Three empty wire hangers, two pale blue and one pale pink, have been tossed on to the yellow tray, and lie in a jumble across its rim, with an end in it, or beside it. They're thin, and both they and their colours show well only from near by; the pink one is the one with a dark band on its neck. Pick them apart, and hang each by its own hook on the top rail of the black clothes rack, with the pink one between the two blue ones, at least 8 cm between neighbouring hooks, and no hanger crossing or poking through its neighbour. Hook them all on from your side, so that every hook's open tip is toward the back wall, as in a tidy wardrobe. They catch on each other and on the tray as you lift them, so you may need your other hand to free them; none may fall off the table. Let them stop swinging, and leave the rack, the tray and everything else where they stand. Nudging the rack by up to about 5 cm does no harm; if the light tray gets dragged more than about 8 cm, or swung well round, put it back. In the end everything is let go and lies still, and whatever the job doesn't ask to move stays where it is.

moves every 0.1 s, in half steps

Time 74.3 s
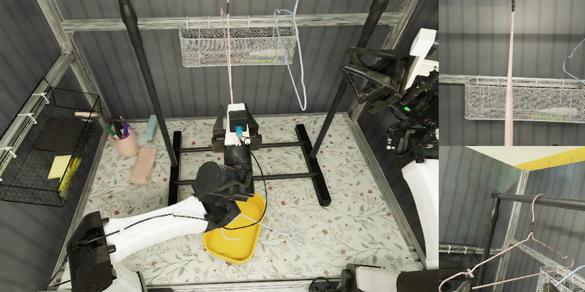C550 R554563357416461538547482586045 L503595361496466594600499504046

L497496497
hold
hold
hold
hold
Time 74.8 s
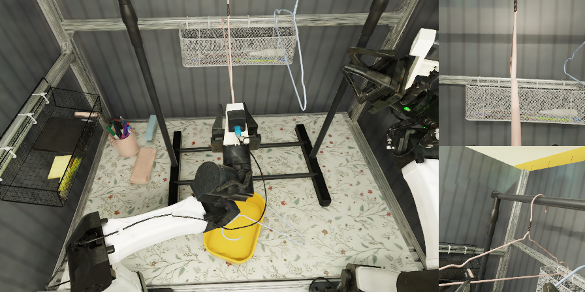C550 R554563357416461538547482586045 L503595361496466594600498504046

hold
hold
hold
hold
hold
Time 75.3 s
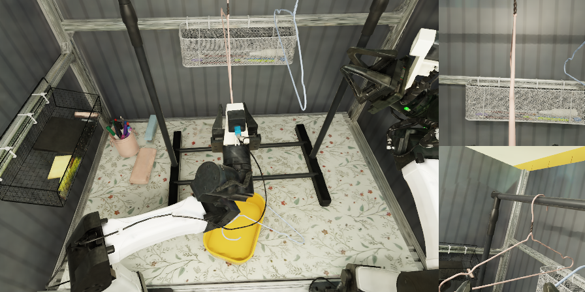C550 R554563357416461538547482586045 L503595361496466594600498504046

hold
hold
hold
hold
hold
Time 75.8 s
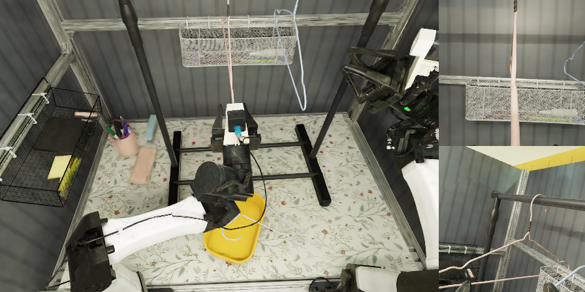C550 R554563357416461538547482586045 L503595361496466594600498504046

hold
hold
hold
hold
hold
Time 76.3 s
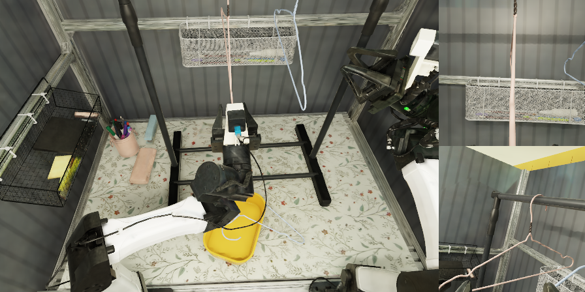C550 R554563357416461538547482586045 L503595361496466594600498504046

hold
hold
hold
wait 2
R509514508497506505500 L501504492
R515526516493514511500 L502508480
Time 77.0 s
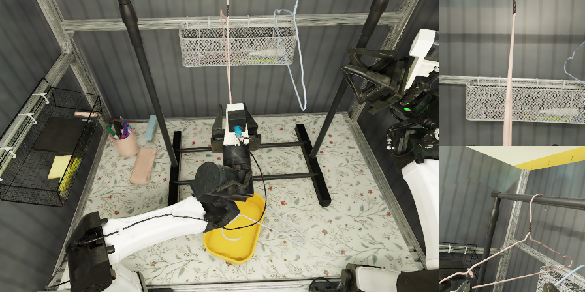C550 R554564357416461538547482586045 L503595361496466594600499504046

R526552528486522514500 L499512467
R534562539481530518500 L499512457
R536558541483530517500 L494506461
R535562546477530513500 L490504459505498496500
R535570549475530510500 L487506459507498499500
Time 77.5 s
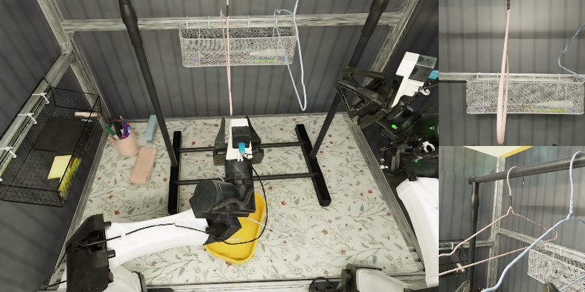C550 R557577362424462553558498581045 L504599353498466594600501503046

R532574546474530509500 L487508456508498501500
R528582547468528505500 L491512464513502510500
R524584548466528502500 L496516470520504518500
R520576543469524500500 L499512477521506519500
R513584541463522496500 L507514487526510525500
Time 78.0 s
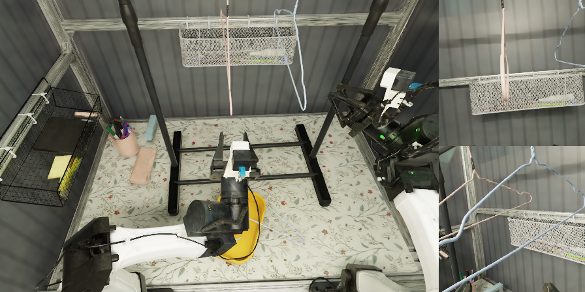C550 R560591368433474569568515572045 L503605348503461592599512502046

R507592541459522494500 L509520495528512531500
R504576530466518497500 L507512496523512525500
R499578527462518495500 L512514508526512528500
R497580525459518494500 L514516514528514534500
R486586524453520497500 L517528527530516543500
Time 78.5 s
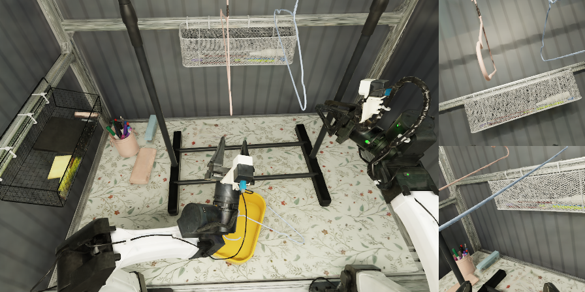C550 R558607373438495578573531560045 L503612350517452586594533500046

R481580521450522499500 L523530535529518546500
R474576516453524502500 L529526536529520546500
R476576515454528507500 L531528534527522545500
R489560514467524507500 L532524520519520536500
R488560510468522505500 L532532518516520536500
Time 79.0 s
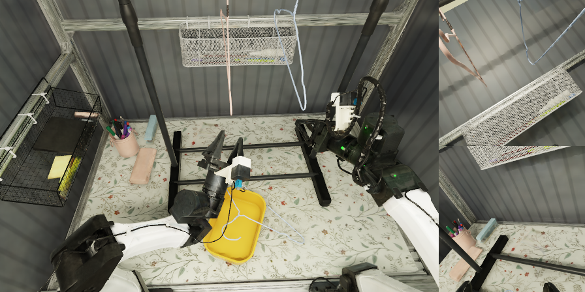C550 R549621373444518581577547543045 L503616358535447577583555501046

R481566505468516505500 L530536517513520535500
R467574498467512504500 L522540524515516537500
R464582491464506501500 L512544524513516538500
R465584485463502496500 L508546519513518538500
R468578482467498494500 L502546519512518537500
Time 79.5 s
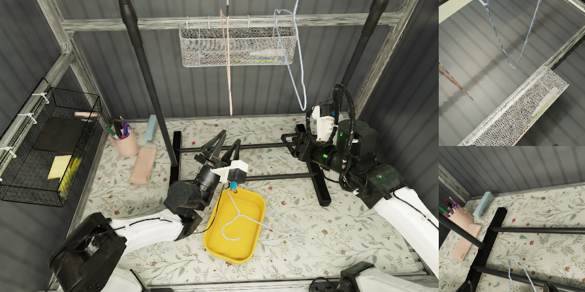C550 R541634369445535576578554532045 L502623363551451570569572501046

R467578475467492491500 L490548516513518538500
R466578468464488488500 L479550515514520540500
R474564472471488490500 L479542509514518533500
R473560467470486491500 L470538504515520534500
R473556463470482491500 L463538502518522537500
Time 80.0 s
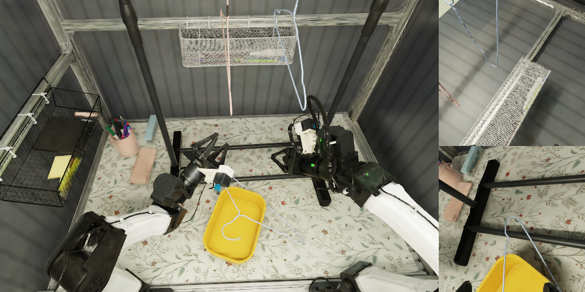C550 R536647363444554563580554526045 L496631368565459564553585501046

R472540469475482495500 L467532501514518533500
R468544467471480496500 L488518492509516521500
R465548464469476497500 L510506484506516511500
R469536471476480499500 L511502486504512505500
R466544471475480497500 L506500492501506502500
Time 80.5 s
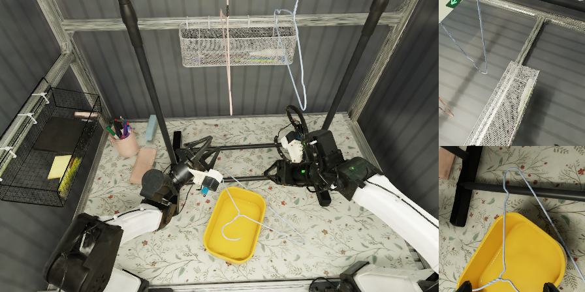C550 R531660356442570542581554522045 L491635369575466557540592503046

R463548473476480499500 L502498496
R461548478476480499500 L502498499
R462548485480484501500
R466540489486488501500
R467532494493490504500
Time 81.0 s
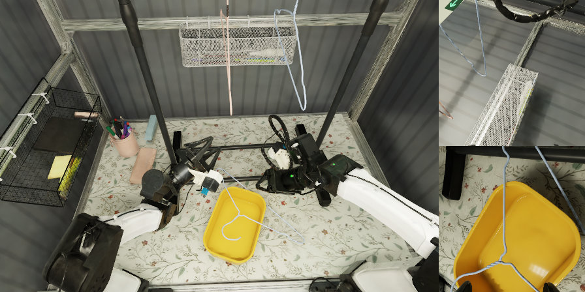C550 R526669352442577526581555521045 L491635368575466556540592502046

R472530497494492505500
R474528500495494504500
R478524502495496504500
R478520502497496505500
R481520502497498505500
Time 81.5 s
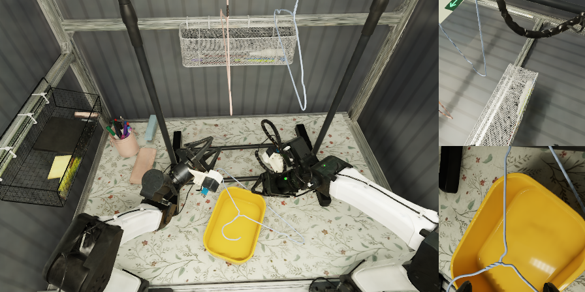C550 R523674351441578522581555521045 L491635368575466556540592502046

R481522502497498505500
R480522501495496504500
R483516501
R486510501
R488504502
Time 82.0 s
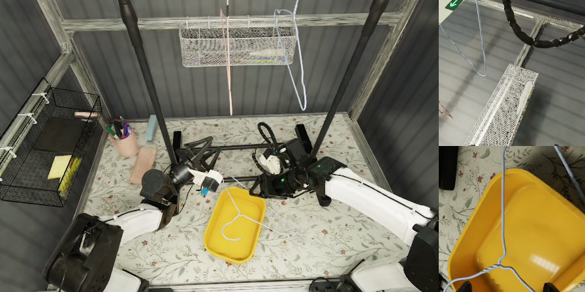C550 R522677351442579519581555521045 L491635368575466556540592502046

R490504503
R491504502
R494504502
R497504500
hold
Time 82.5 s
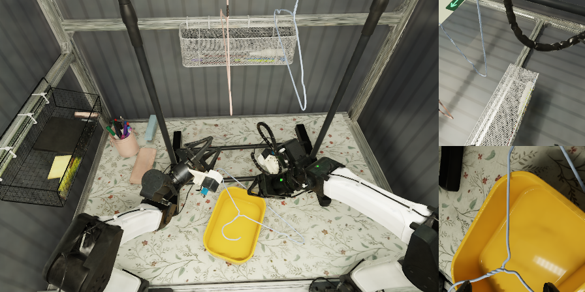C550 R520677351440577519580557521045 L491635368575465556540591502046

hold
hold
hold
hold
R486514501504500492488
R471530503506500485488
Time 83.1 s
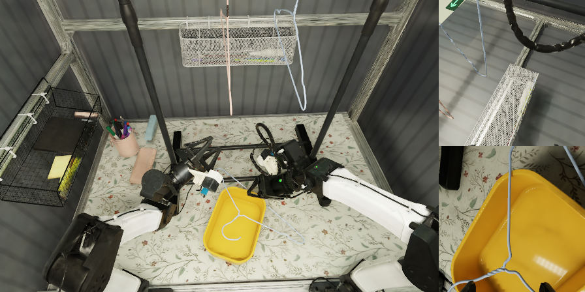C550 R519678350440578518580556522038 L491635368575465556540591502046

R457550507511500476493
R453560518516502469500
R462544526517504473500
R467534535519506479500
R472522541519508485500
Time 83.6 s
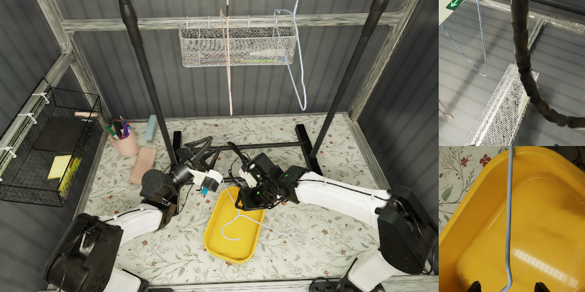C550 R510691348453587517587542528034 L491635368575465556540591502046

R470520540518506488500
R479510535514506491500
R484508531512506496500
R487504531512506498500
R486506530510506500500
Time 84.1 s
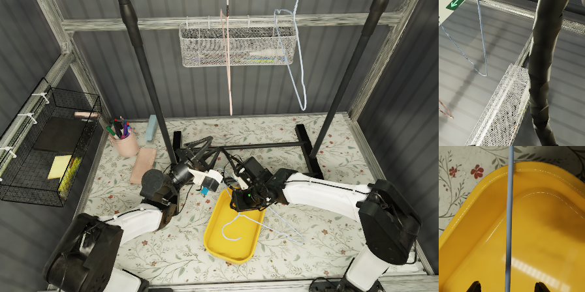C550 R506697351457588520588537529034 L491635368575465556540591502046

R487506526509504498500
R489506524507504499500
R488504523507504499500
R488504523507504499500
R489504522507504499500
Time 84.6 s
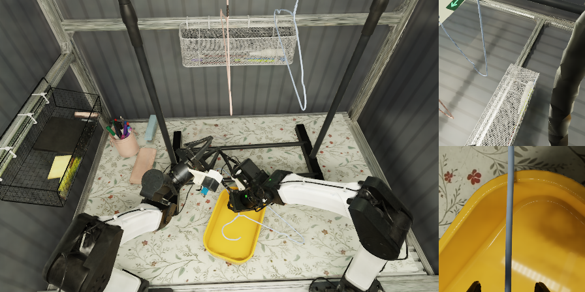C550 R505700352457588521589536529034 L491635368575465556540591502046

R492500519507504499500
R495494519507504499500
R498492517507504499500
R500494516506504498500
R500494516506504498500
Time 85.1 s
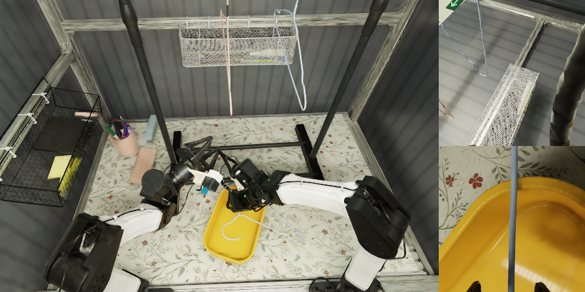C550 R504700353457587522588537529034 L491635368575465556540591502046

R501494514506504498500
R500494513
R498494510
R498496507
R498498504
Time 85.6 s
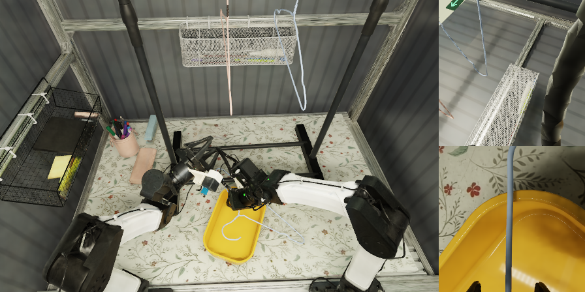C550 R504699354458587525589535528034 L491635368575465556540591502046

hold
hold
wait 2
R499500498500500500466
R499500498500500500466
R499500498500500500486
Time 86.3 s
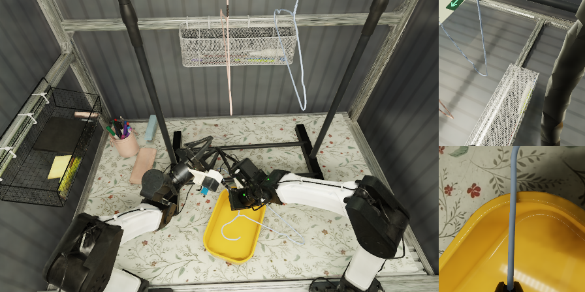C550 R504699354458587525589535528003 L491635368575465556540591502046

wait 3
R505492503
R509482508
R516464513
R521450516
R520430512
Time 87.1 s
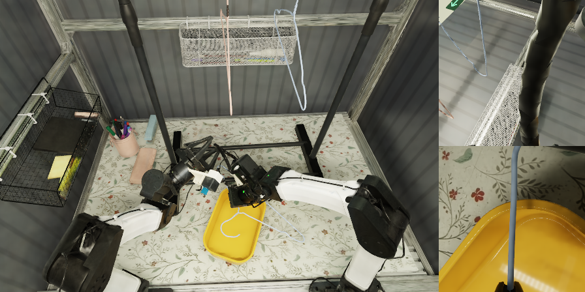C550 R503697355458587525589535528003 L491635368575465556540591502046

R518416506
R514398499
R515390493
R518420490
R523456487
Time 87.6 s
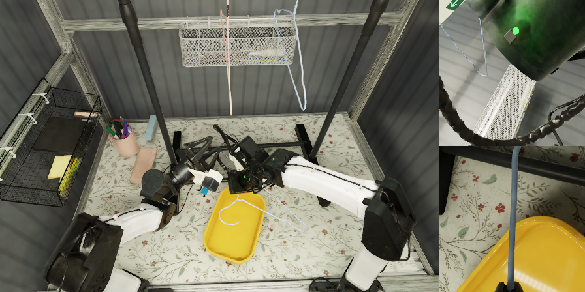C550 R503680358457586527589536528003 L491635368575465556540591502046

R523486484495496497497
R520494486495498497497
R515490493
R512486496
R509484498
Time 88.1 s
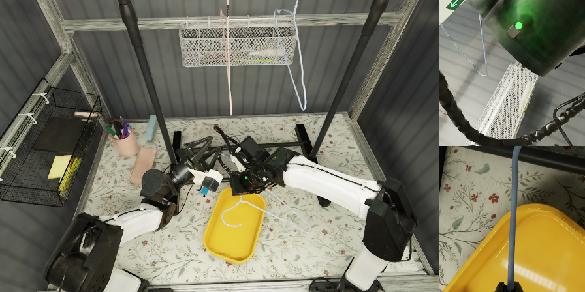C550 R505680357460588524590534527003 L491635368575465556540591502046

R506484501
R502488499
R499494498
hold
hold
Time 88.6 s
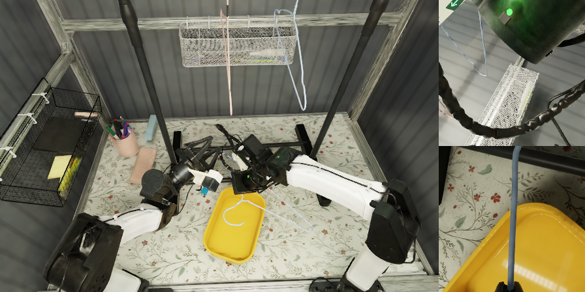C550 R506678356458588524590535528003 L491635368575465556540591502046

hold
R508496488500492497497 L501512492497506505490
R520492474500484497497 L502522483493510511490
R536484453499472493497 L505540468490520519494
R552484437500464490497 L502552455486526527500
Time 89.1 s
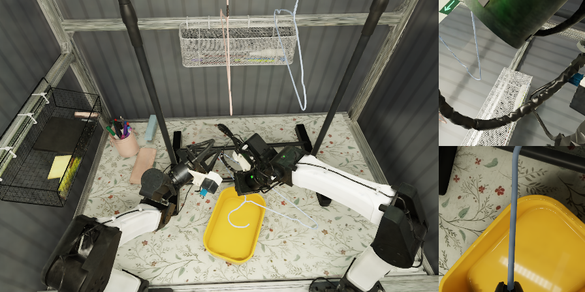C550 R507676354457587523588534534003 L492636367578468554538592500037

R549498442496468488497 L502552458486522524500
R552504437494468487497 L499558452485524525500
R555504432494466487497 L497566448483526530500
R557504430496466488497 L492566449483526530500
R561492429497466490497 L489564439484528528500
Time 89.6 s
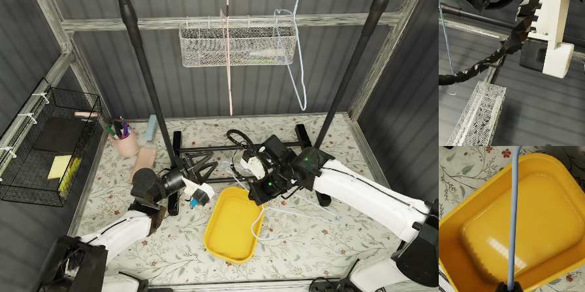C550 R517669343456588515579530553003 L490642360588483545523597490037

R561490429498466491497 L486568432483530527500
R561492429498468491497 L482572427483530527500
R563494425498466491497 L481572423483532527500
R563494425498466491497 L480574421483532527500
R558496429498468491497 L481576423483532524500
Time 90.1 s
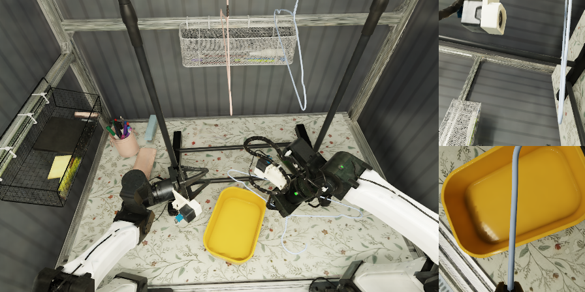C550 R528661331454588511568527569003 L485649349595498533507598484037

R543506445495476491497 L487566436484528518500
R535510451494478492497 L501558448484524513500
R533514458492482491497 L513548456485520510500
R530514460494484492497 L518540462488516507500
R527512463493486495497 L516534466491514505500
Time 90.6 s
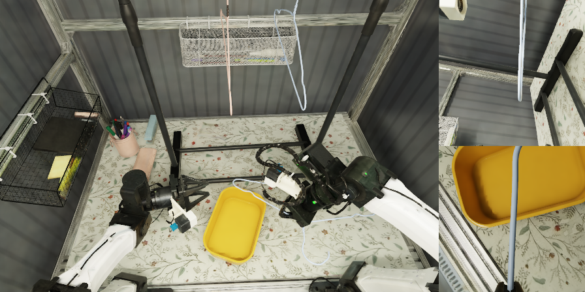C550 R534658325454588508560524576003 L485655344597506524499598479037

R523512468493488495497 L514528470493512504500
R520514474492490494497 L510526474493510504500
R517516476492490494497 L510526474493510504500
R515514477492490494497 L509526477493508504500
R514512479493492495497 L509526477493508504500
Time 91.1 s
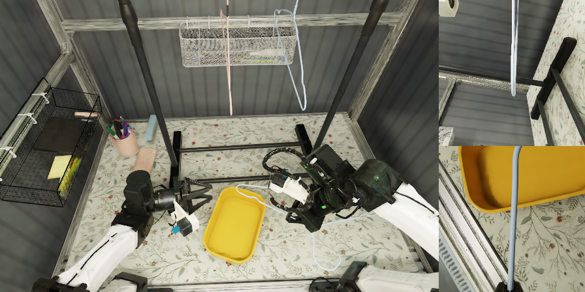C550 R538657321454589506555523580003 L488657342598507520497598478037

R512510480493492498497 L508526478493508504500
R507512484493494498497 L503526482493506504500
R504514489492496496497 L503524485491504502500
R501516492492498496497 L501522486491504502500
R499516493492498496497 L501522486491504502500
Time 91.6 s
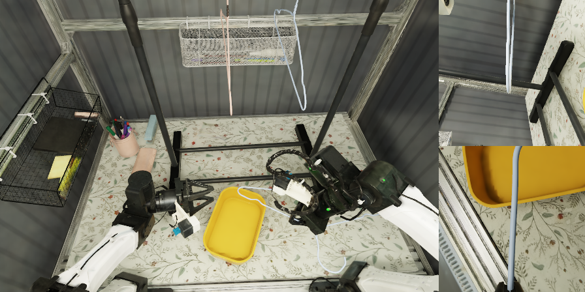C550 R539657319454588506553523582004 L489657341598508518496598478037

R499516493492498496497 L500522487491504502500
R499516493492498496497 L500522487491504502500
R499516493492500496497 L500518487493504501500
R499514496492500496497 L500510490
R499508498 L501504492
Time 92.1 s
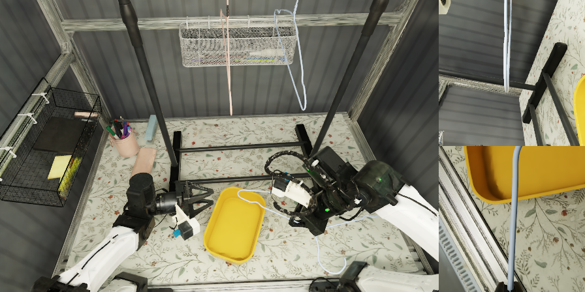C550 R539658318455589503553524581004 L488660340598509518495597475037

L501500494
L502498496
hold
hold
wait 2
L515500506
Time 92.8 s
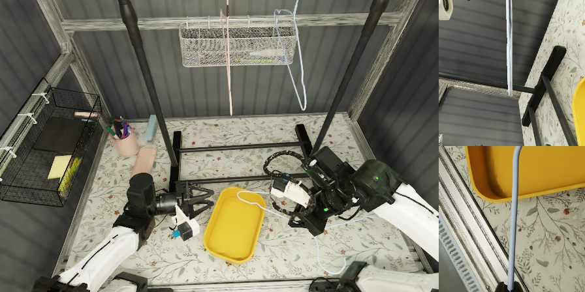C550 R539659318455589501553525581003 L489660339598509516495597475037

L532500510498498501500
L552500520
L556494531501490502500
L543482537506488501500
L536474541509486498500
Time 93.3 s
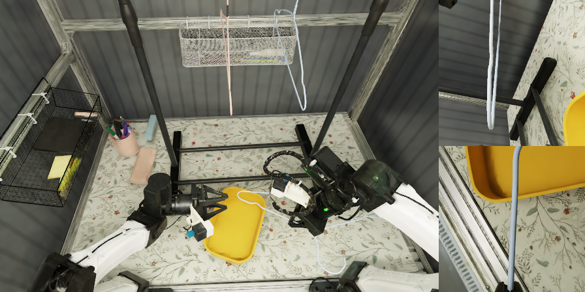C550 R539659318455589501553525581003 L499664338599513512491595470037

L533474538510486497500
L533480535509488498500
L526478528509490498500
L518476529509490495500
L517474527509490495500
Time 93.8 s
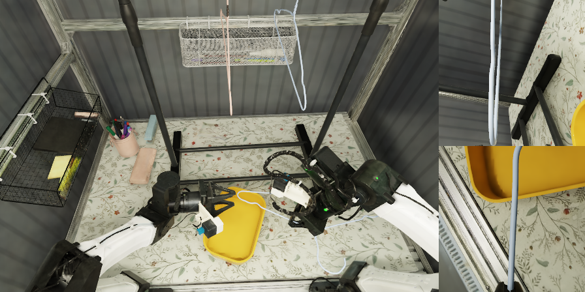C550 R539659318455589502553525581003 L504664341598513514491595470037

L520478525509492495500
L520476525509492495500
L520474525509492495500
L520474525509492495500
L516474523509492495500
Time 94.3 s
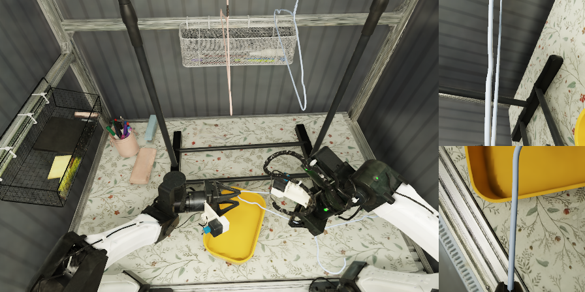C550 R539659318455589502553525581003 L507664341598513514491595471037

L511476522509492495500
L505476522507492496500
L504476520507494496500
L504476517507494496500
L504478517507494496500
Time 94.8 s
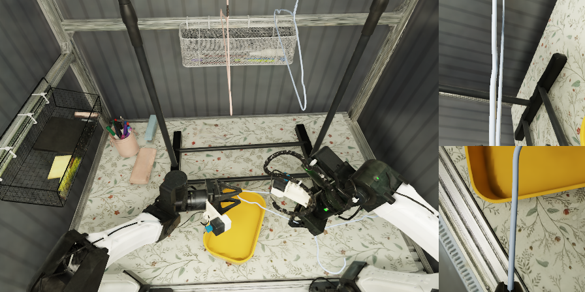C550 R539658318455589502553525581003 L508663343598513516492596472037

L501482514506496498500
L502488509
L499494506
hold
hold
hold
